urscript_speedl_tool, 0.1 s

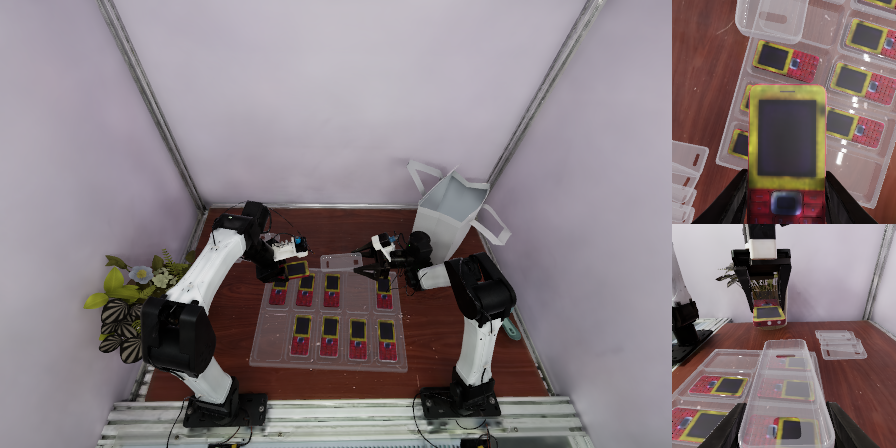R 86 735 481, -100 2 -6, -6 4 100, 54. L -128 716 432, 43 90 10, 23 0 -97, 52. Camera 903, 2 76 65, 100 -3 0

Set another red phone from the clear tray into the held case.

speedl(in_tool([-0.002, -0.003, 0.092, 0.11, 0.04, -0.03]), a=5) # right
rq_move(219) # right
speedl(in_tool([0.000, 0.000, 0.000, 0.03, 0.01, 0.02]), a=5) # left
rq_move(225) # left
